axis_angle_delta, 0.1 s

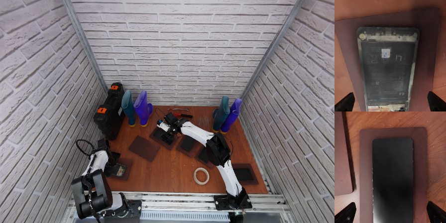R 425 43 69, 25 33 -91, 79 -61 0, 92. L 228 400 46, 6 10 -99, 96 -29 3, 93. Camera -78 74 936, 64 -4 -77, -6 -100 1

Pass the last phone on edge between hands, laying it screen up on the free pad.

right position: 0.0 0.0 0.0; gripper: 9.4
left position: 0.3 1.9 -0.4; rotation: -0.33 0.76 -0.56 2.6; gripper: 9.4
